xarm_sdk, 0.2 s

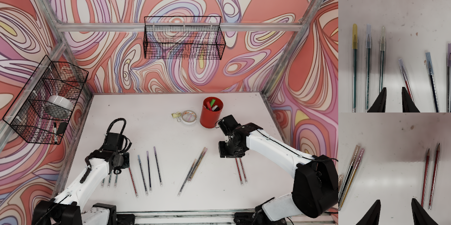R 264 -203 91, 16 -1 -99, -1 -100 1, 44. L 245 283 69, 38 4 -92, 8 -100 -1, 24. Camera -117 64 875, 63 -1 -78, -1 -100 0
right.set_servo_cartesian([263.7, -203.4, 90.6, 179.7, -9.4, -0.7])
right.set_gripper_position(403)
left.set_servo_cartesian([244.9, 282.9, 68.9, -179.5, -22.4, 4.3])
left.set_gripper_position(219)

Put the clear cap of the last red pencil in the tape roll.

right.set_gripper_position(401)
left.set_servo_cartesian([240.2, 260.4, 63.1, -179.8, -25.9, 19.6])
left.set_gripper_position(224)
